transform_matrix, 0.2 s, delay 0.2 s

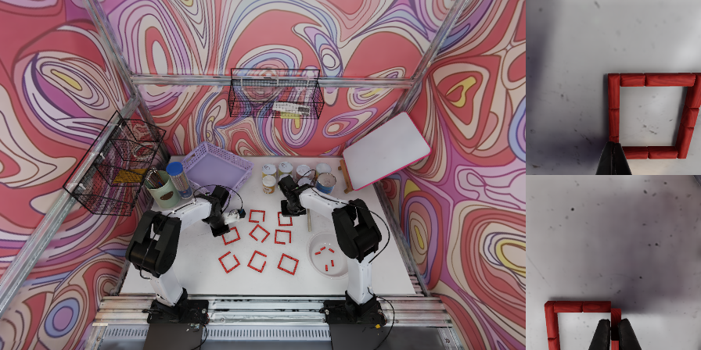R 383 -114 27, 26 1 -96, 4 -100 1, 6. L 298 184 21, 5 -10 -99, -92 -40 0, 0. Camera -101 17 896, 63 0 -78, 0 -100 1
right matrix: 0.964 0.043 0.262 0.383 0.044 -0.999 0.006 -0.114 0.262 0.006 -0.965 0.027; gripper: 0.006
left matrix: 0.397 -0.916 0.050 0.298 -0.910 -0.401 -0.103 0.184 0.115 -0.005 -0.993 0.021; gripper: 0.000

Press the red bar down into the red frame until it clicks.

right matrix: 0.965 0.042 0.260 0.383 0.042 -0.999 0.005 -0.115 0.260 0.006 -0.966 0.024; gripper: 0.000
